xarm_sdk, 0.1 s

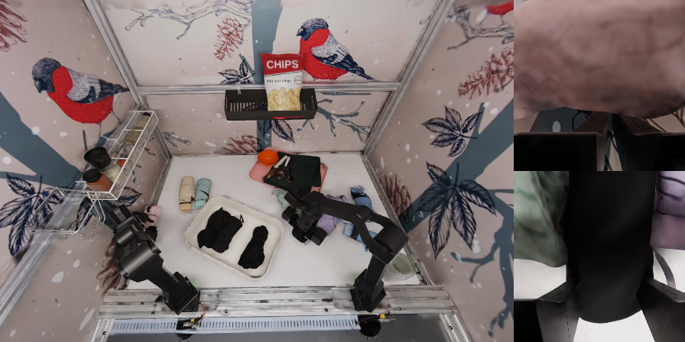R 249 -122 23, 0 0 -100, -69 -72 0, 39. L 227 595 31, 20 52 -83, -98 9 -17, 3. Camera -131 62 875, 65 0 -76, -1 -100 -1
right.set_servo_cartesian([249.1, -121.8, 23.3, -179.9, 0.0, -43.6])
right.set_gripper_position(382)
left.set_servo_cartesian([226.7, 594.5, 30.6, -168.2, 31.9, -89.1])
left.set_gripper_position(32)

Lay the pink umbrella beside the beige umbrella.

right.set_servo_cartesian([249.6, -121.2, 31.0, -180.0, 0.0, -43.6])
right.set_gripper_position(100)
left.set_servo_cartesian([227.6, 589.1, 30.8, -168.8, 30.7, -89.5])
left.set_gripper_position(49)
